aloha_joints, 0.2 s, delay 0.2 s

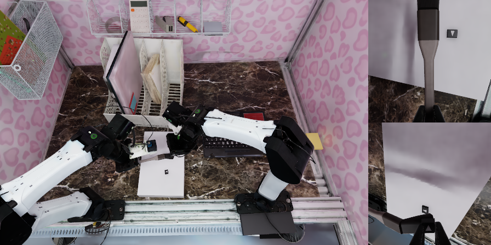R joints 53 95 69 -47 -19 44, 173 15 113, -10 41 -90, 17 -89 -43, 12. L joints -38 63 46 -59 12 40, 145 145 119, 6 -31 -95, -98 -18 -1, 10. Camera -137 -27 875, 50 0 -87, -4 -100 -2
[-0.664, 1.096, 0.809, -1.025, 0.201, 0.704, 0.10, 0.918, 1.658, 1.201, -0.812, -0.326, 0.773, 0.13]

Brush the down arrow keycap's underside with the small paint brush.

[-0.627, 1.134, 0.808, -1.028, 0.198, 0.723, 0.00, 0.918, 1.658, 1.201, -0.810, -0.326, 0.773, 0.06]
